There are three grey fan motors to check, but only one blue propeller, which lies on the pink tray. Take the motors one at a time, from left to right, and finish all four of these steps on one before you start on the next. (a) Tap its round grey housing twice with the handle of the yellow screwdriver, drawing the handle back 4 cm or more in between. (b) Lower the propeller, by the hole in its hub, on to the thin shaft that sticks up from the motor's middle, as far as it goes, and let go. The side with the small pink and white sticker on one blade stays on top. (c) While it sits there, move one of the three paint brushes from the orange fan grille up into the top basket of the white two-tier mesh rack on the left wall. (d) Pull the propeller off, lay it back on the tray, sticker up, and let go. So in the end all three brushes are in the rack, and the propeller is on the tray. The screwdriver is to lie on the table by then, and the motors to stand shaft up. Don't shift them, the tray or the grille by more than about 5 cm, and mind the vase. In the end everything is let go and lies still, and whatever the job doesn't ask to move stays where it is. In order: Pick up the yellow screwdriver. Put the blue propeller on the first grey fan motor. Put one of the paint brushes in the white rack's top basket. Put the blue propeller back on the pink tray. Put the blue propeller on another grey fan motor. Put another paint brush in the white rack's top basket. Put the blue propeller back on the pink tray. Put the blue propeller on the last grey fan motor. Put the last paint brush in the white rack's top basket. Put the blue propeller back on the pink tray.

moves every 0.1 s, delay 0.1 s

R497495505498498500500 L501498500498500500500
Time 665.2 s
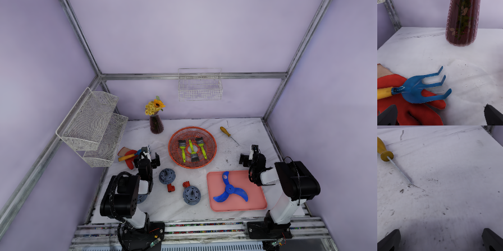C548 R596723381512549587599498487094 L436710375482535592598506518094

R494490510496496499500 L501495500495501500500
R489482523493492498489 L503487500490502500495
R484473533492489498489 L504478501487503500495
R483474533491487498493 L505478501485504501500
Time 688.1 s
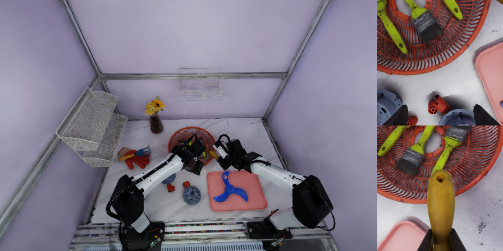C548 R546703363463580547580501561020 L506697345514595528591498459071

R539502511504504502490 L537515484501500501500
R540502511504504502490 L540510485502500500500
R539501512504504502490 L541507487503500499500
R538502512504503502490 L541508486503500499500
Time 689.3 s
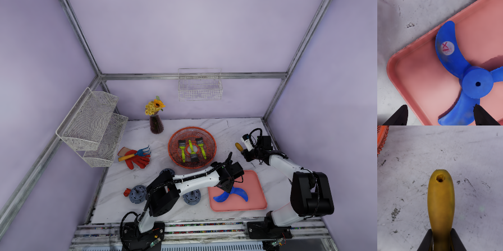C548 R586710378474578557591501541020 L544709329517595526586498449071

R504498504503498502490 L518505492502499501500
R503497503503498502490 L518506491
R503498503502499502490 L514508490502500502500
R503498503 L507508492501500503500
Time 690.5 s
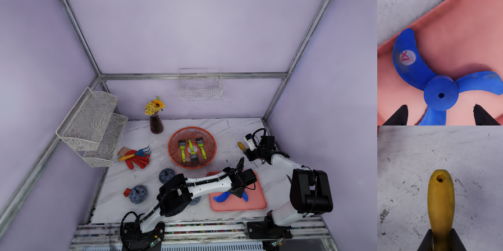C548 R588710380472576559591501541020 L556711325520594527585497447071

L497505496501499503500
L497505496501499503500
L497505496501499503500
L497504496501500503500
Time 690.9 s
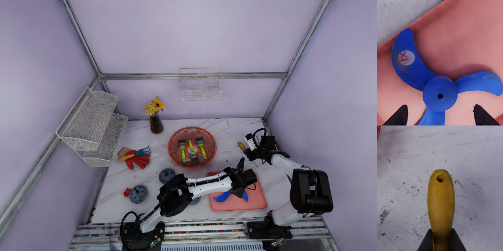C548 R587710380472576559591501542020 L556712325520594527585497447071

L497504497501500503500
L498503499
L498502500
hold
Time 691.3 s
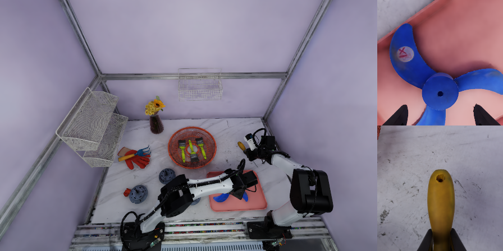C548 R587710380472576559591501542020 L555713324518594528585500447071

hold
R500501498
R500502498
R500502498
hold
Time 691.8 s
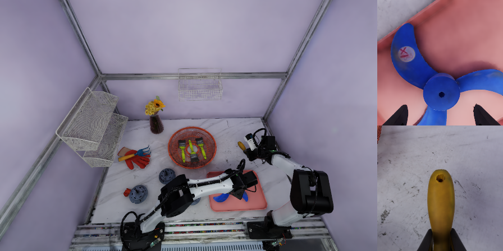C548 R587710380472576559591501542020 L555713324517594528585500447071

hold
hold
L501506501503499499500
R500500499 L502511502505498499500
R500500498 L502514502506498498500
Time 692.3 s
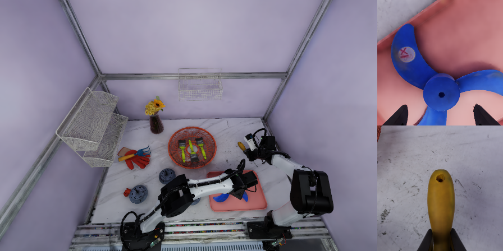C548 R587710380472576559591501542020 L555713324517594529585501448071

L501515502505498499500
L501514503503499499500
L502512503502499498500
L500513503
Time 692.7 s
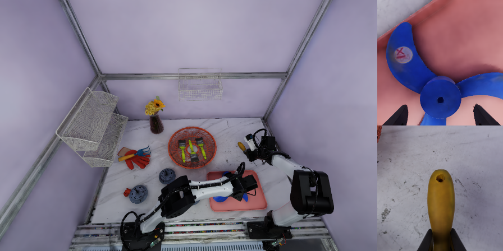C548 R587710379472576559591501542020 L556716324518593533586502448071

L499514502501499500495
L499514502501499500495
L500513502
L498513501
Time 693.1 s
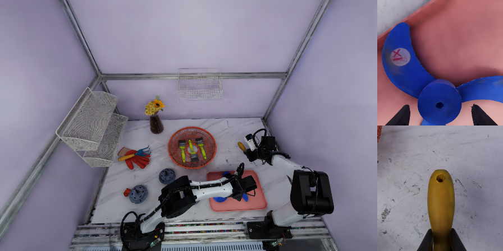C548 R587710379472576559591501542020 L556718325519592534586502449067

L498511501
L498509501
L498508501
L498508500
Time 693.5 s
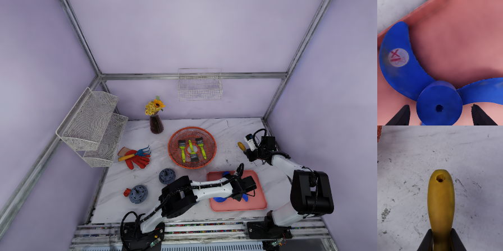C548 R587710379472576559591501542020 L556719325519592534586502449067

L497508500
L498506500
L500502500
hold
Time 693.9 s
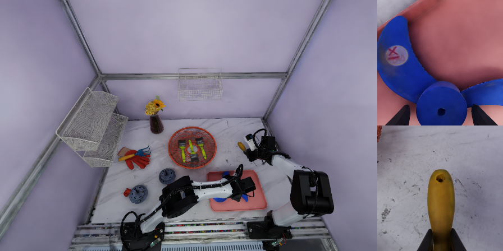C548 R587710379472576559591501542020 L555721325518592534586503449067

hold
hold
L500499500500500500460
L500499500500500500460
L500499500500500500460
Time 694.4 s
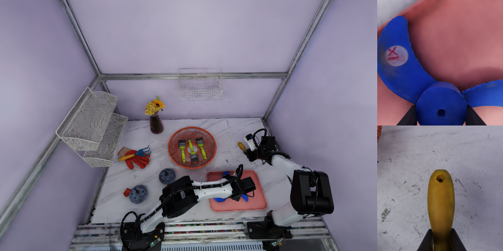C548 R587710379472576559591501542020 L555721325518592535586503449051

L500499500500500500460
L500499500500500500460
L500493500
L500487500
L496469500
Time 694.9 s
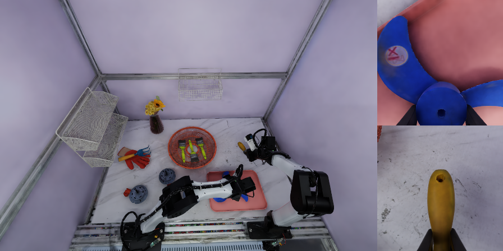C548 R587710379472576559591501542020 L555721325517592534586503449051

L493451501
L475441503500498499490
L457433504500497498490
L445433504499497497490
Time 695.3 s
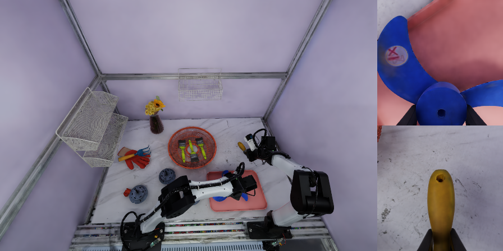C548 R587710379472576559591501542020 L551712324515593534586504450051

L439440507499496498490
L443457506498497499490
L448471502498498501490
L450482499497499501490
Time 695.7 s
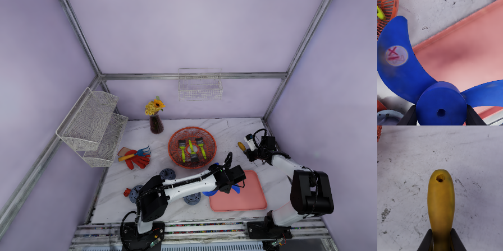C548 R587710379472576559591501542020 L534696327515592536589503455051

L451486499497500500490
L450487500497499499490
L452488501498499498490
L453489501498500498490
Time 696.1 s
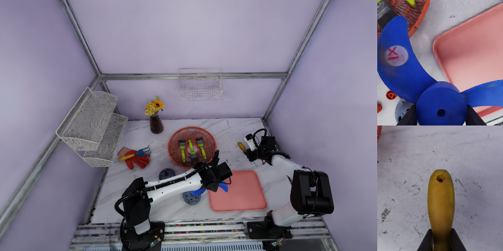C548 R587710379472576559591501542020 L519694327512593535591504459051

L454491500498500498490
L454492500498500497490
L455493499498500497490
L454494499498501498490
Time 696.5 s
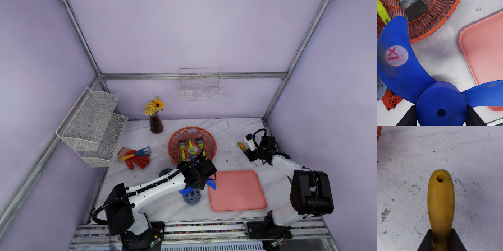C548 R587710379472576559591501542020 L504694328511593535593503463051

L456495499498501498490
L456497498498501498490
L455498497498501498490
L456497495498502498490
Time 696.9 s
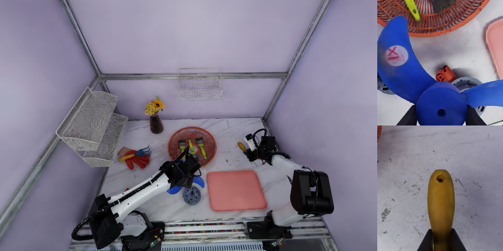C548 R587710379472576559591501542020 L491693329510593535594503467051

L456497493498502498490
L458497490498503498490
L458499488498503498490
L458499486497504498490
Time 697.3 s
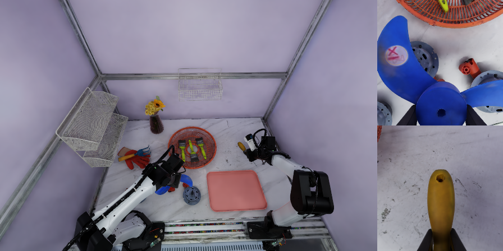C548 R587710379472576559591501542020 L474693329508593535596502471051

L459500484497504498490
L460499482498505498490
L462500480498506498490
L464500479498506498490
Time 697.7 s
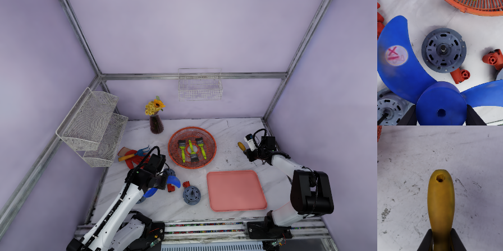C548 R587710379472576559591501542020 L458692326506594535597502476051

L465501479498507498490
L467501478498508498490
L468501478499508497490
L471500479500509497490
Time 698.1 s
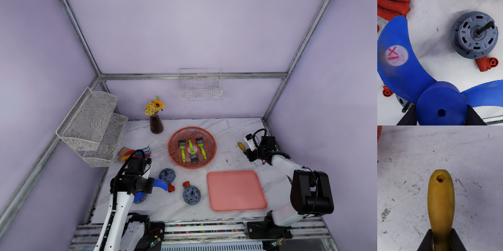C548 R587710379472576559591501542020 L443692321503594533598503482051

L476500481500511496490
L487500485501512496490
L493499489502513496490
L496497493503512496490
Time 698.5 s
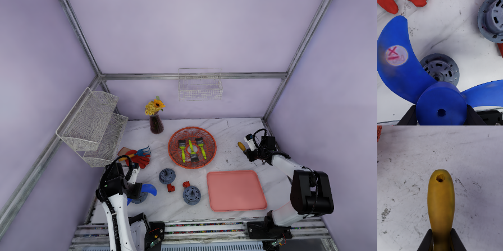C548 R587710379472576559591501542020 L433693315503595530598503482051

L496497495504510496490
L497495498505508497490
L500494500505508497490
L501493501506507497490
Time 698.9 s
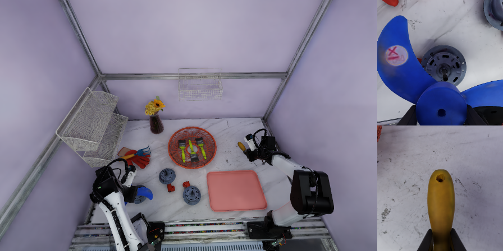C548 R587710379472576559591501542020 L429694312504596529598502480051

L503493502506506497490
L502492503506505497490
L502491503506504497490
L499491502506503497490
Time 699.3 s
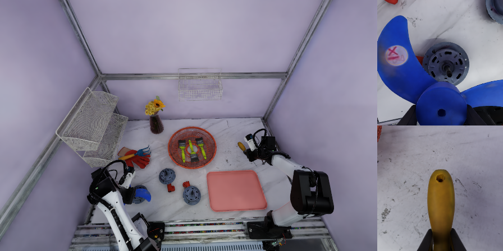C548 R587710379472576559591501542020 L427694311505596528597501478051

L501491503506503497490
L504491504506504498490
L507491505506504498490
L508491505506504497490
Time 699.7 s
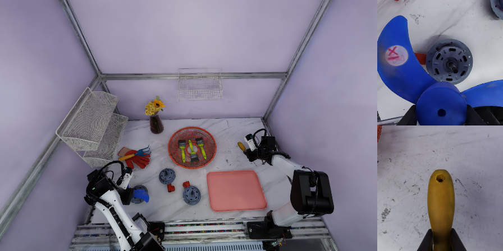C548 R587710379472576559591501542020 L425694310505596528597501478051

L508491506506503497490
L507491506506503497490
L506493505506502498490
L505495503504501498490
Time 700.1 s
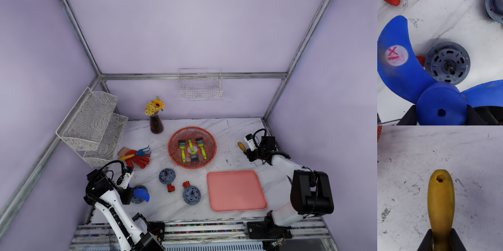C548 R587710379472576559591501542020 L426693311507595530597500476051

L503497501
hold
hold
hold
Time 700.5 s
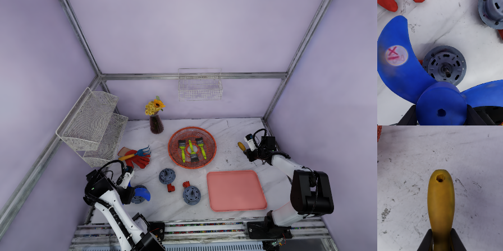C548 R587710379472576559591501542020 L427692312510594532597498475051

hold
L501501502500500501490
L502502504501500502490
L505504509502500503490
L507507512503499503490
L507510513502498503490
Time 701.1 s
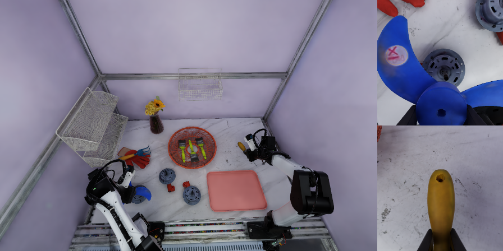C548 R587710379472576559591501542020 L429691314509593535596501472051

L503512510501496502490
L499512509500495503490
L497512507500495503490
L497514506500496503490
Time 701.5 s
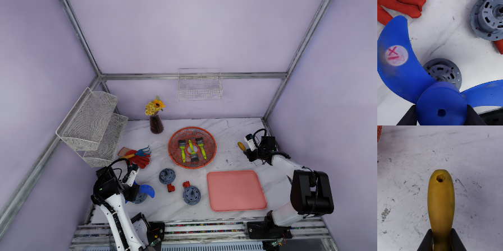C548 R587710379472576559591501542020 L432693316509592538596503472051

L497514505500496503490
L496513504500496503490
L495511503499497503490
L494508503499497503490
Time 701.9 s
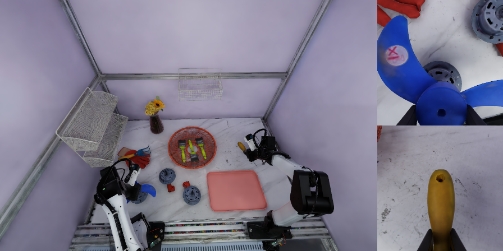C548 R587710379472576559591501542020 L432695318508592538596503473051

L494507502499498503490
L495508501499498503490
L495508501498498503490
L496508500498498503490
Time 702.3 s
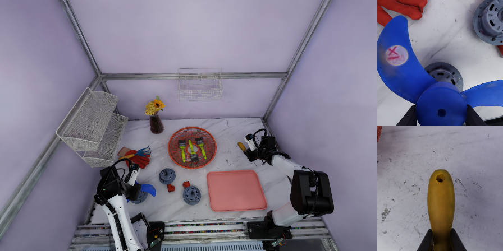C548 R587710379472576559591501542020 L432695318507592539596504474051

L496506500499498502490
L497503500
L498501500
hold
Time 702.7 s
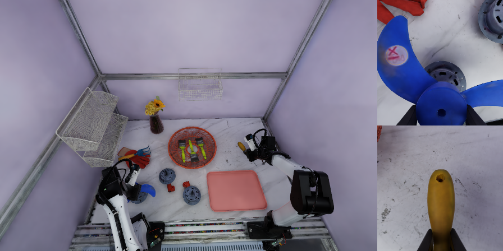C548 R587710379472576559591501542020 L431697318505592538597505475051

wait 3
L501502499499501499490
L501503499498501499490
L501506499496501498490
L501508499495501497490
L500510499493501496490
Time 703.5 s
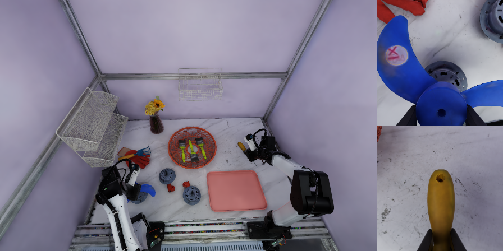C548 R587710379472576559591501542020 L431698318505593536597504475051

L501511499492501495490
L501512499495501497490
L501512499
L500512499501501500490
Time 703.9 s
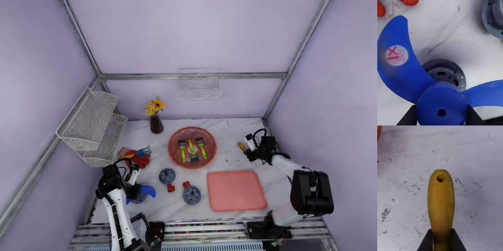C548 R587710379472576559591501542020 L431701318509595530597498475051

L500511500
L500509501
L500507501502501501490
L500507501
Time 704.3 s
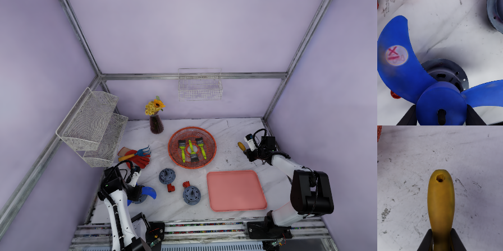C548 R587710379472576559591501542020 L431706317509595530597498476051

L500507501502501501490
L500507501
L500504501
L500502501
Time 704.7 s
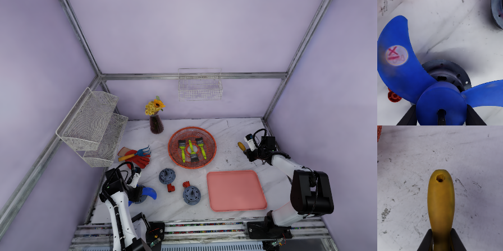C548 R587710379472576559591501542020 L431707318508595532597500476051

L500502501
L500502501
hold
hold
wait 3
